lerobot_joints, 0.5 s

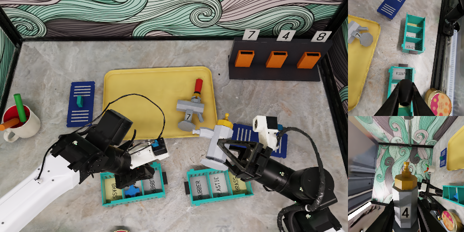R joints 22 43 20 32 -40 93, 214 -100 305, 46 88 13, 13 8 -99, 40. L joints -34 79 58 -48 28 34, 202 67 149, 0 -57 -82, -96 -23 16, 25. Camera 3 2 901, 43 -1 -90, 0 -100 0
{"right_j1.pos": 21.7, "right_j2.pos": 43.4, "right_j3.pos": 20.5, "right_j4.pos": 32.5, "right_j5.pos": -40.0, "right_j6.pos": 92.9, "right_grip.pos": 43, "left_j1.pos": -34.3, "left_j2.pos": 79.2, "left_j3.pos": 58.2, "left_j4.pos": -47.8, "left_j5.pos": 27.9, "left_j6.pos": 33.5, "left_grip.pos": 26}

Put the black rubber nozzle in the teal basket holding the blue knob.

{"right_j1.pos": 21.7, "right_j2.pos": 43.5, "right_j3.pos": 20.5, "right_j4.pos": 32.5, "right_j5.pos": -40.0, "right_j6.pos": 92.9, "right_grip.pos": 0, "left_j1.pos": -40.9, "left_j2.pos": 86.2, "left_j3.pos": 57.4, "left_j4.pos": -46.8, "left_j5.pos": 15.1, "left_j6.pos": 34.2, "left_grip.pos": 0}
